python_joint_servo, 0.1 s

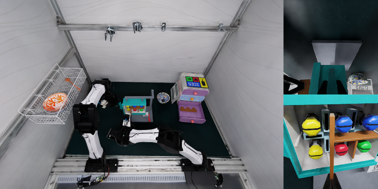R joints 76 139 104 -28 82 63, 285 135 124, 97 -19 -12, -19 -98 0, 3. L joints -2 111 97 -76 25 -91, 365 228 145, -1 -42 -91, 100 0 -1, 10. Camera -125 64 865, 64 -2 -76, -1 -100 1
right.servo_j([1.322, 2.421, 1.815, -0.487, 1.435, 1.096])
right.gripper.move(0.003)
left.servo_j([-0.034, 1.930, 1.692, -1.325, 0.433, -1.594])
left.gripper.move(0.010)

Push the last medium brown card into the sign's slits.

right.servo_j([1.323, 2.425, 1.806, -0.490, 1.429, 1.096])
right.gripper.move(0.000)
left.gripper.move(0.000)
